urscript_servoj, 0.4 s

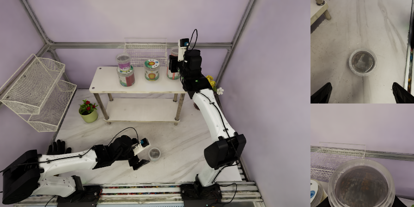R joints 15 97 106 -17 5 0, 509 -183 465, 98 17 -12, 17 -98 0, 58. L joints -59 76 35 -1 8 7, 165 -18 112, 26 -71 -66, -94 -35 0, 91. Camera -133 -60 885, 64 -2 -77, -2 -100 1
servoj([0.2554, 1.6869, 1.8575, -0.2905, 0.0840, 0.0056]) # right
rq_move(96) # right
servoj([-1.0294, 1.3240, 0.6163, -0.0212, 0.1350, 0.1293]) # left
rq_move(3) # left

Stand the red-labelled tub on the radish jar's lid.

servoj([0.2629, 1.6916, 1.8813, -0.2807, 0.0945, 0.0069]) # right
rq_move(102) # right
servoj([-1.0335, 1.3279, 0.6050, 0.0012, 0.1219, 0.1222]) # left
rq_move(0) # left
